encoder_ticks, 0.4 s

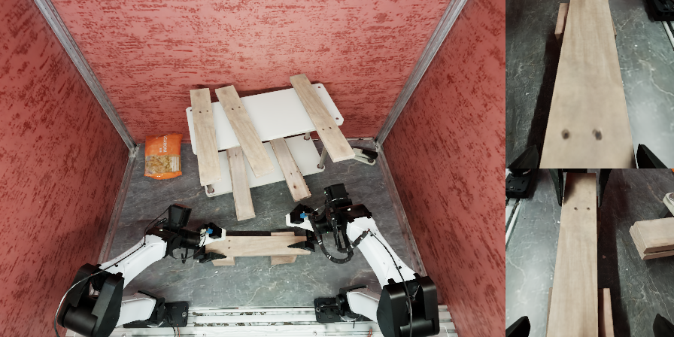R joints 9 72 48 -49 -54 -73, 212 -134 173, 4 82 -57, 100 -1 6, 92. L joints -20 78 32 -18 52 57, 195 91 102, -1 -84 -55, -100 1 0, 72. Camera -99 -18 1005, 56 0 -83, -3 -100 -2
2153,2865,2593,1489,1433,1214,92,1819,2933,2415,1846,2636,2693,72

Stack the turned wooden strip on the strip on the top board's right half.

2151,2876,2581,1453,1407,1202,93,1819,2932,2413,1842,2634,2693,93
